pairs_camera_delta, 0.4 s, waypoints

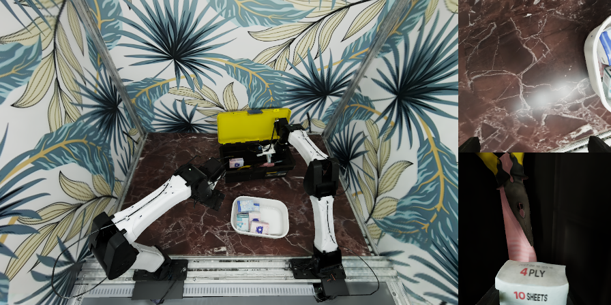R 225 24 1008, -20 49 85, -12 -87 47, 47. L -86 189 759, 7 47 88, 91 33 -25, 88. Camera 880, 2 -63 -78

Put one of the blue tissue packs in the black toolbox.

R: position x=-1 y=+18 z=+14 rotation rx=-3.0 ry=+0.0 rz=-0.1 grip=+11 | L: position x=+0 y=+0 z=+0 grip=+1
